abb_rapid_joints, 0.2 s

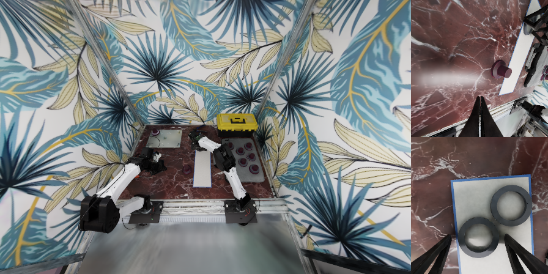R joints 36 135 109 -46 16 39, 449 -28 19, 38 -4 -92, -10 -100 0, 87. L joints -6 65 43 -49 25 -27, 222 208 102, 22 -45 -87, 22 -84 49, 0. Camera -110 -56 888, 62 -2 -79, -2 -100 2
T_ROB_R: MoveAbsJ [36.2,135.4,109.1,-45.6,15.8,38.9], vmax, fine, tool0;
T_ROB_R: g_MoveTo 87.3;
T_ROB_L: MoveAbsJ [-6.1,65.3,42.8,-48.9,24.8,-27.1], vmax, fine, tool0;
T_ROB_L: g_MoveTo 0.0;

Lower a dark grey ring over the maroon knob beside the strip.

T_ROB_R: g_MoveTo 87.5;
T_ROB_L: MoveAbsJ [-6.1,65.3,42.8,-49.0,24.8,-27.1], vmax, fine, tool0;
